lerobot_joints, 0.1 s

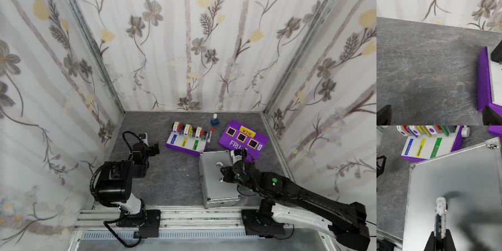R joints 60 47 42 -38 17 57, 173 -105 194, 59 44 -68, 8 -87 -49, 10. L joints 1 91 22 45 4 -7, 389 301 93, 91 -6 -41, -1 -99 11, 97. Camera -127 73 901, 63 -1 -77, -1 -100 1
{"right_j1.pos": 59.9, "right_j2.pos": 46.7, "right_j3.pos": 42.1, "right_j4.pos": -38.4, "right_j5.pos": 17.1, "right_j6.pos": 57.1, "right_grip.pos": 10, "left_j1.pos": 1.4, "left_j2.pos": 91.2, "left_j3.pos": 22.4, "left_j4.pos": 45.1, "left_j5.pos": 4.0, "left_j6.pos": -6.6, "left_grip.pos": 100}

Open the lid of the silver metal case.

{"right_j1.pos": 58.8, "right_j2.pos": 45.5, "right_j3.pos": 42.9, "right_j4.pos": -39.4, "right_j5.pos": 16.1, "right_j6.pos": 56.7, "right_grip.pos": 6, "left_j1.pos": 1.4, "left_j2.pos": 91.2, "left_j3.pos": 22.4, "left_j4.pos": 45.1, "left_j5.pos": 4.0, "left_j6.pos": -6.6, "left_grip.pos": 100}
